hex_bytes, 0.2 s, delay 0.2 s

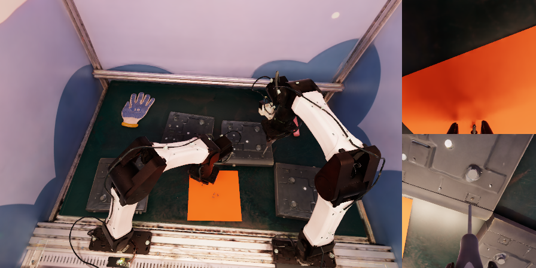R 267 673 425, 0 100 1, 95 0 32, 26. L 21 826 323, -3 100 -3, 92 1 -39, 19. Camera 851, 1 84 55, 100 -2 0

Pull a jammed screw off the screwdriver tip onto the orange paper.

800800800800800800FF77C56C178A7F6806795CD5
